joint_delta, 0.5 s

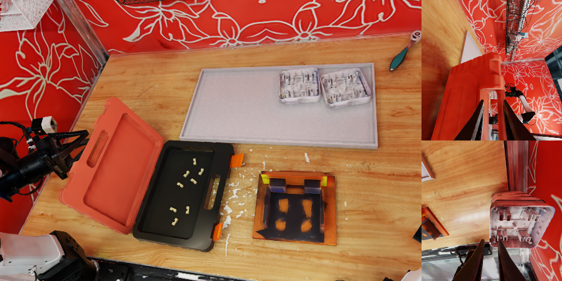R joints -33 92 81 -79 0 -21, 232 -460 160, -1 0 -100, -23 -97 0, 23. L joints 44 70 36 -44 82 -3, 250 309 195, 70 -70 -13, -1 -19 98, 32. Camera -92 -191 705, 53 32 -79, 19 -95 -26

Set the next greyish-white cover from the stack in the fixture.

R507505450563499517501 L500500500500500500501
